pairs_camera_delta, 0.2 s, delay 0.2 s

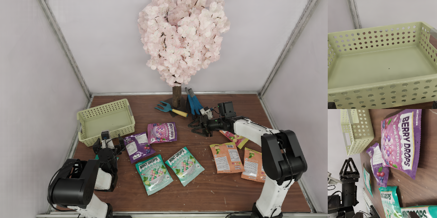R 141 95 903, -87 18 46, 46 63 63, 44. L -272 147 904, -26 -60 75, 97 -16 20, 92. Camera 882, -2 -64 -76

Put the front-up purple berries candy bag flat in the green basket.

R: position x=-6 y=-2 z=-4 rotation rx=-0.5 ry=-2.0 rz=-0.2 grip=-1
